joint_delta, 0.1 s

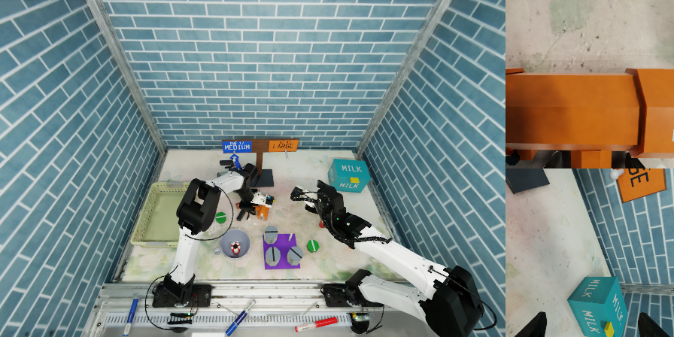R joints 33 62 38 -5 30 -54, 329 -189 210, 91 0 -42, 39 -35 85, 72. L joints -29 126 92 -50 21 76, 351 43 17, -10 -36 -93, -96 27 0, 47. Camera -128 61 883, 64 -1 -77, 0 -100 1

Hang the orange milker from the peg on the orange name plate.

R500500500500500500501 L504492511469491505501
